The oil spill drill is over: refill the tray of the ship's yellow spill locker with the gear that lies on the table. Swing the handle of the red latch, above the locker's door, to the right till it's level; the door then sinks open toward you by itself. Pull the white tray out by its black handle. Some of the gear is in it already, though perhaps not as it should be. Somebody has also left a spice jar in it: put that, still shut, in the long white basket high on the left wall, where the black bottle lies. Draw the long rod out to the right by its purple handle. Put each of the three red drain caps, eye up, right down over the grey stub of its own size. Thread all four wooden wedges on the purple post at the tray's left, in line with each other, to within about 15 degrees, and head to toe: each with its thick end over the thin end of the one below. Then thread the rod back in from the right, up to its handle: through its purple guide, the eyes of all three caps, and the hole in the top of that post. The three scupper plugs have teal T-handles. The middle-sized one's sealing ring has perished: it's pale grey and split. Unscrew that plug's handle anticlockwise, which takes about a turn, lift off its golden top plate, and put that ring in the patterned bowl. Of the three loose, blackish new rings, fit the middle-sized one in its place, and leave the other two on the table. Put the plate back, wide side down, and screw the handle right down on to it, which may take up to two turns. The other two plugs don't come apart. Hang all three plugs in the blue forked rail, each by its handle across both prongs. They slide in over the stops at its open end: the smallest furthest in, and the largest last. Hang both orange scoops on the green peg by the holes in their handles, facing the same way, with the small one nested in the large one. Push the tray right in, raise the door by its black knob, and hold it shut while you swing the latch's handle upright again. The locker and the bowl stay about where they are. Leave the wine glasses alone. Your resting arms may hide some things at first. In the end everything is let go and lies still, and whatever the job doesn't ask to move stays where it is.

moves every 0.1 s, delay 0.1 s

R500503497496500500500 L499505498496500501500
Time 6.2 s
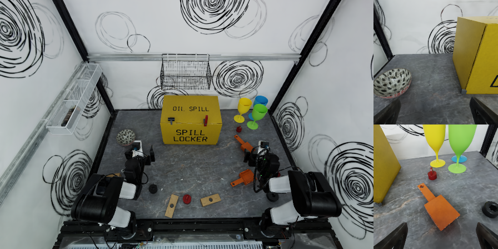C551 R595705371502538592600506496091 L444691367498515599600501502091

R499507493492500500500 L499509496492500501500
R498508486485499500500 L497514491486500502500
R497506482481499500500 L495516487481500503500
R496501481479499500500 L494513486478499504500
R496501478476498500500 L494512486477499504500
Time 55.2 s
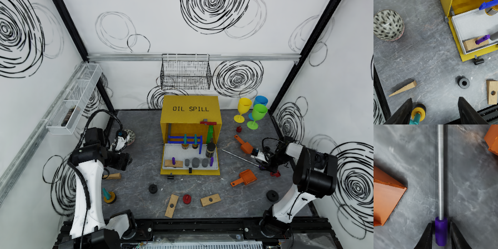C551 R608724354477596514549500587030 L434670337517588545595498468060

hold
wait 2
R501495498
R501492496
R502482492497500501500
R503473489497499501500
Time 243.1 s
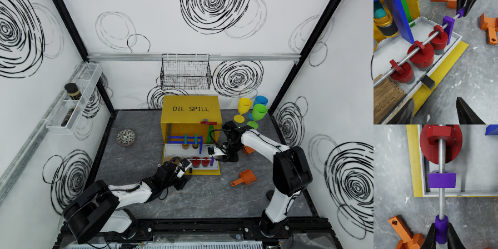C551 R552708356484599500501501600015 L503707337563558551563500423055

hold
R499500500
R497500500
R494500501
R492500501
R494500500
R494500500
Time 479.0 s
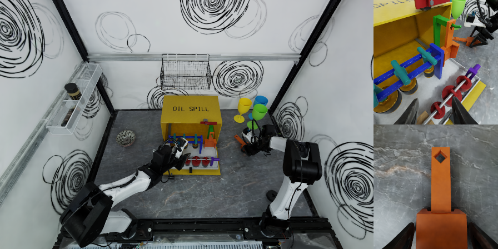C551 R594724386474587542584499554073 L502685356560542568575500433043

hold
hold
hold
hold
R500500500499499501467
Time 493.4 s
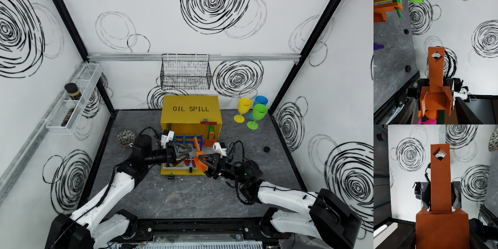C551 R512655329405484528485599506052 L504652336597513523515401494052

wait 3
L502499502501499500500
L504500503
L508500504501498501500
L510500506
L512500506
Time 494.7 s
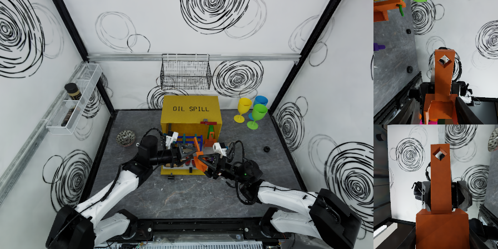C551 R512655329405484528485599505052 L509656337596515523517402495052

L509488506503498498500
L509488506503498498500
L510488506502498498500
L510489506
L509490505501499499500
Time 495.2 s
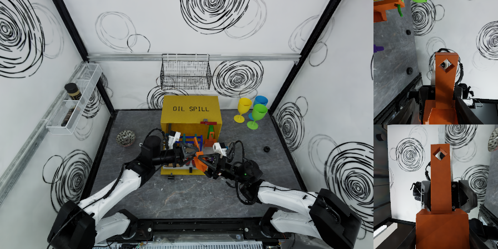C551 R512655329405484528485599505052 L512656338596515524517402495052

L506489504
L505488504
L504489503
L504489503
L504490503
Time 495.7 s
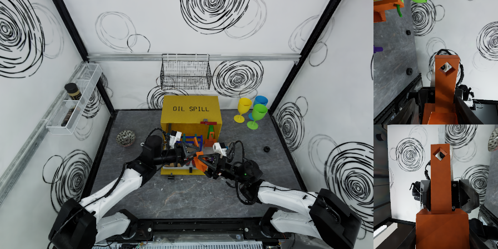C551 R512655329405484528485599505052 L513656338596515524517402495052

L503492503
L502496502
hold
hold
hold
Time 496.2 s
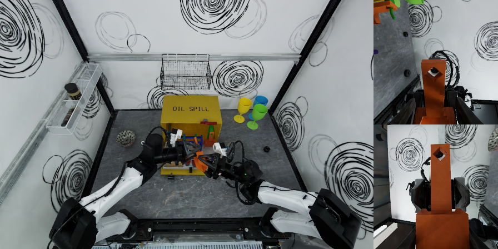C551 R512655329405484528485599505052 L514653339596514525516401493052

L500501500500501500460
L500501500500501500460
L500501499500501500477
L500500500500500500489
L500500500500500500489
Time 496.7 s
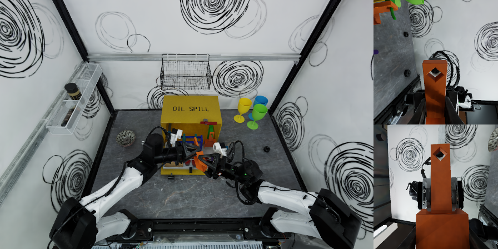C551 R512655329405484528485599505052 L514654339596514525516401494022

L500500500500500500489
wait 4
R500500500500500500515
R500500500500500500515
R500500500500500500511
hold
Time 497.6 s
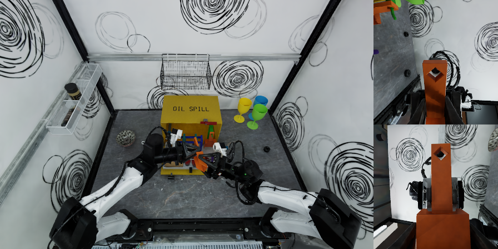C551 R512655329405484528485599505065 L514654339596514525516401494022

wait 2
R505502498500499499500
R510504495
R522509491501498497500
R532518487502497495500
R532521495507500492500
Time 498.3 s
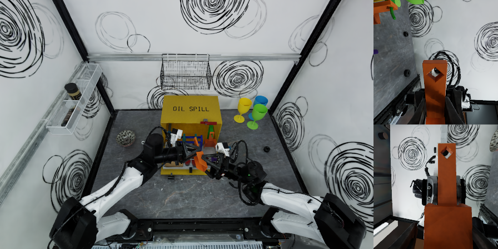C551 R517654328405483527484598508065 L514654339596514525516401494022

R526523502512502489500
R520528512516504486500 L500498503503497501490
R519533517518506483500 L500494506506495503490
R519535520519506482500 L502489510512491505490
R519536522520506481500 L503483514518487506490
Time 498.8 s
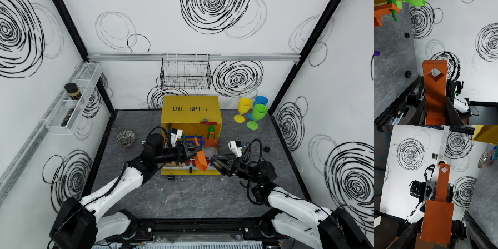C551 R528657332406486532494597524065 L514654340595515526517402494022

R519537523520505480500 L504483516521485507490
R519536522520505480500 L502484518523483507490
R520534522521504480500 L502486518523483508490
R520531523521503480500 L502487519524482508490
R521530526522503480500 L503488520525482508490
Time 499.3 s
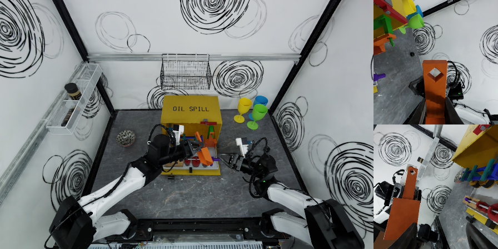C551 R538669343409499541521585548065 L517650344588516544530408475022

R521527527523502480500 L504490521525481509490
R521527527523501480500 L504493522524480509490
R522527527523501480500 L504494522524480509490
R522527527522500480500 L503494522523480509490
R523528527522500480500 L502496521523479509490
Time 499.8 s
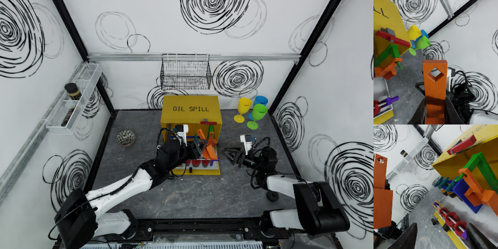C551 R547679355413508548542563566065 L521651349576514563548422459022

R515521518516499485500 L499495516517484506490
R515522517515499485500 L498496515516484506490
R517524519515498484500 L499499516516483508490
R516522518511499487500 L500501512513486506490
R517525519511499487500 L502505512513485508490
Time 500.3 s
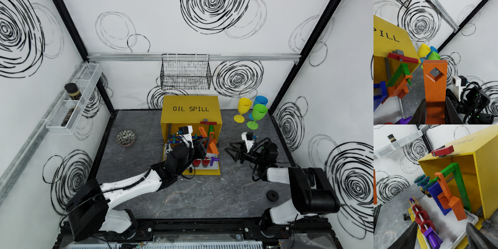C551 R555686365416514553554537576065 L523653354563509577564437456022

R517526518511499487500 L501504514515483509490
R520528522511499487500 L503509515515481511490
R520527521511499487500 L504512516515480512490
R517524517510498488500 L503511516515479512490
R514522514508498489500 L502509516515478512490
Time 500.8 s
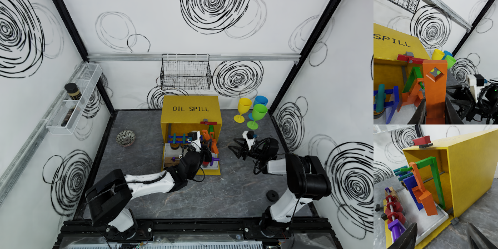C551 R563693375420518557560515579065 L527662358547507588581456461022

R512522512506498491500 L502512516513478513490
R511522510505498493500 L501516515512478513490
R509520507502498495500 L501521514510479513490
R507518504500498497500 L502524512508480513490
R503512501 L502525510506482512490
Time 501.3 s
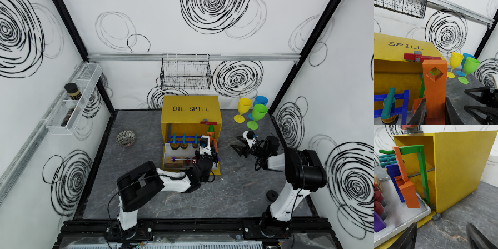C551 R568697381422520560561499579065 L531672364525502597595478476022

R501512499497498500500 L501523509505484510490
R499512497496498501500 L500523507504486509490
R499512497495498501500 L500522506503488508490
R499512497495499501500 L499517503502491505490
R499512497495499501500 L499514501502493504490
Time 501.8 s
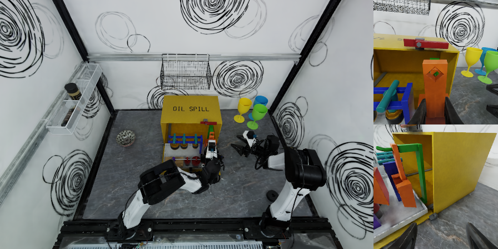C551 R569698382422520560560496580065 L534682368508499600599493492022

R500510497496499501500 L499513501501495503490
R500507497497499501500 L501514501501496503490
R500503498 L501515500500496503490
L501513499500497503490
L501513499500498502490
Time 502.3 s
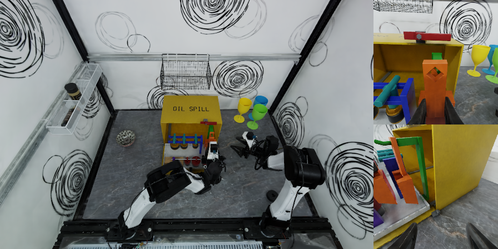C551 R569700381422522558559500580065 L534686369503498600600496497022

L502513499500499502490
L502514500499499503490
L502514499499499503490
L501511499
L501510499
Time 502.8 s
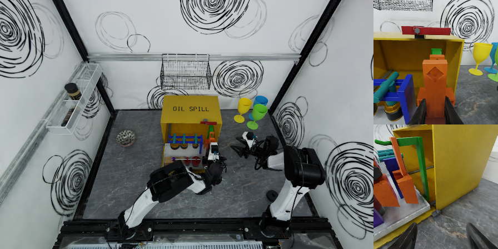C551 R569700381421522558559500581065 L534688369501498600600497499022

L501509498
L501509498
L501509498
L501509498
L500507499
L500504499
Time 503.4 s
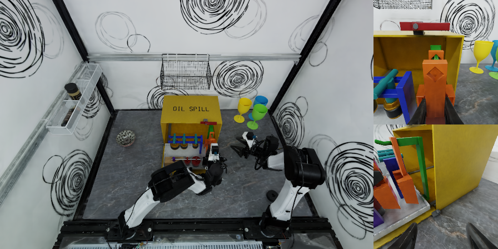C551 R569700381421522558559500581065 L535690369501499600600499499022

hold
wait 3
L501500501500502500490
L502499503500503501490
L503497505500506501490
L503495508500508501490
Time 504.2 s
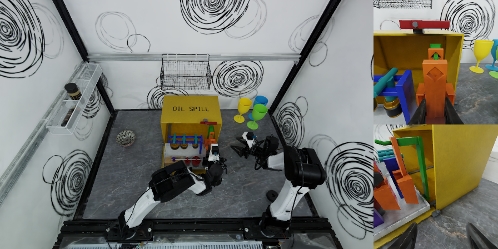C551 R569700381421522558559500581065 L535690369501499600600499499022

L501495508500507501490
L497494508500505501490
L496494505500504501490
L498494503500503501490
L498493501
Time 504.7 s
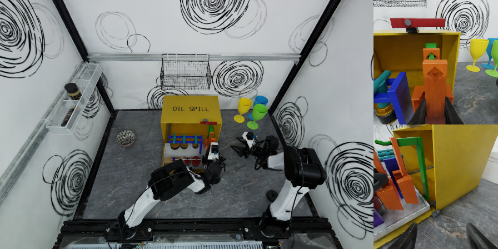C551 R569700381421522558559500581065 L536691371507499600600500493022

L498491502
L497492502
L497492501
L497491501
L498491501
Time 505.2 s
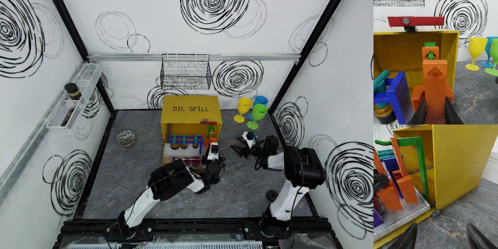C551 R569700381421522558559500581065 L536691371508499600600501492022

L500493501
L500498500
hold
L500502500
hold
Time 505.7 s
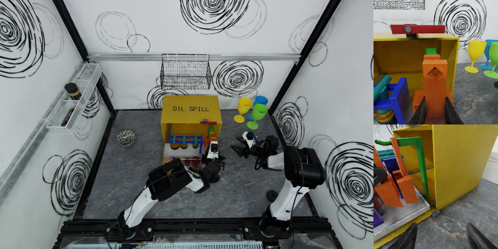C551 R569700381421522558559500581065 L535689371509498600600500491022

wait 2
L499501501500498499490
L498501502500496499490
L499501504499493499490
L500500506499490498490
L501501508500492498490
L501505509500494499490
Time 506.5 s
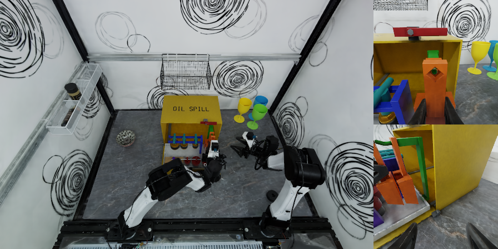C551 R569700381421522558559500581065 L535687372504499600600500496022

L501509509500497499490
L502509511
L501509511
L501508511
L501508510
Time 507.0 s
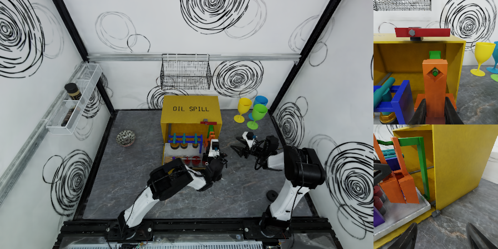C551 R569700381421522558559500581065 L535688373501499600600500499022

L501507509
L501507508
L501507508
L501507508
L501506506
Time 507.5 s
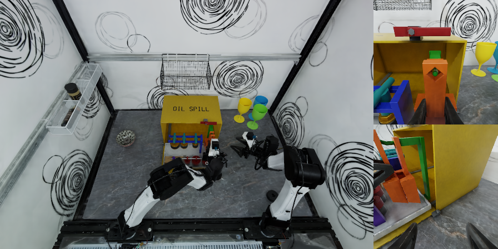C551 R569700381421522558559500580065 L535688375500499600600500500022

L501504501
L502503498
L502502497
L502502497
L501501498
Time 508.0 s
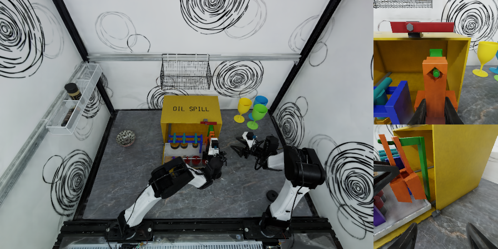C551 R569700381421522558559500580065 L535689376500499600600499500022

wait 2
L501501499
L501501499
L502502500
L502503500
L502503500
L501502500
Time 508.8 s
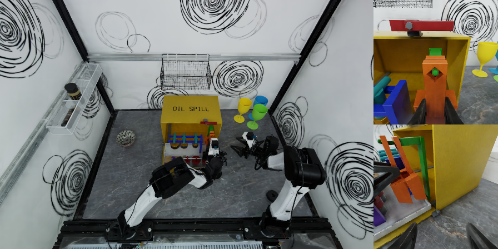C551 R569700381421522558559500580065 L535690376500498600600498500022

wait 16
L500502500
L501503501
L501503502
L501503504
L500504505
L500503506
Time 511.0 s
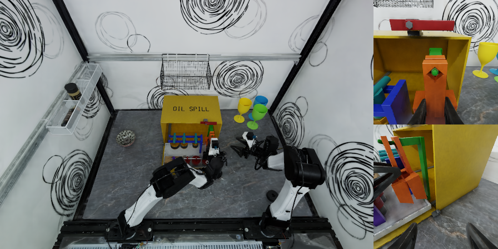C551 R569700381421522558559500580065 L535690377499498600600498501022

L500503507
L500502506
L500502506
L501502504
L501502504
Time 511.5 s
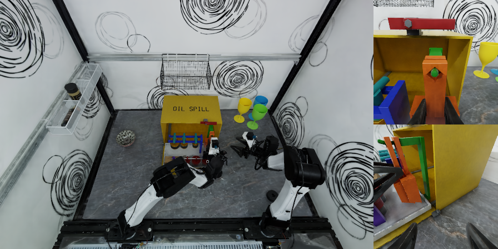C551 R569700381421522558559500580065 L535690378498498600600498502022

L502502503
L501502503
L502501503
L502501502
L502501501
hold
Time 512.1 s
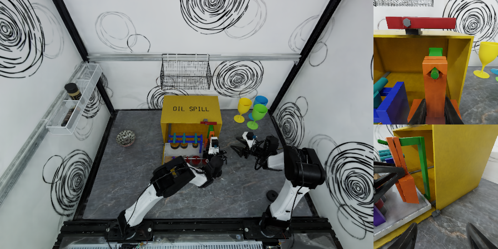C551 R569700381421522558559500580065 L535690378499498600600498501022

hold
hold
hold
L501501500500500500515
L500501500500500500515
L499501500500499500512
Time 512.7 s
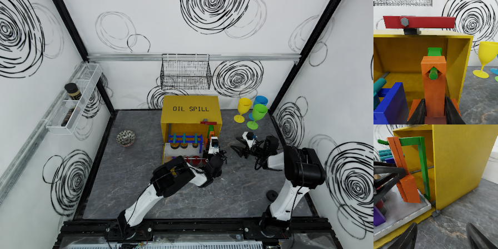C551 R569700381421522558559500580065 L536691379500499600600499500030

L496499500
L495495500501497498500
L495495500501497498500
L496495500
L496495496
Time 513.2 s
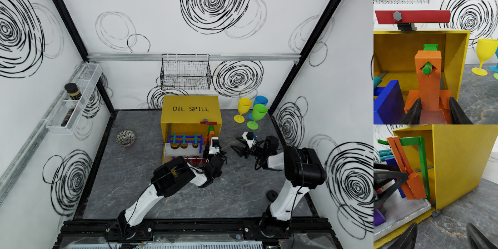C551 R569700381421522558559500580065 L536692379501499600600500499036

L496495493
L496494485501498498500
L496493477501498498500
L496493467501498498500
L496490463501498497500
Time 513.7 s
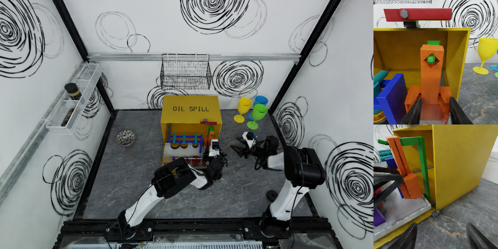C551 R569700381421522558559500580065 L536693376499499600600500501036

L495488471501498497500
L494487475501498497500
L493483480502498496500
L493480481502498495500
L494480486503498495500
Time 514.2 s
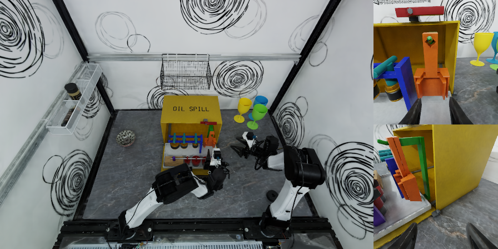C551 R569700381421522558559500580065 L536695365499501600600502501036

L496481486502499495500
L495482488502499495500
L495484488502499496500
L496483488502500496500
L496483489502500496500
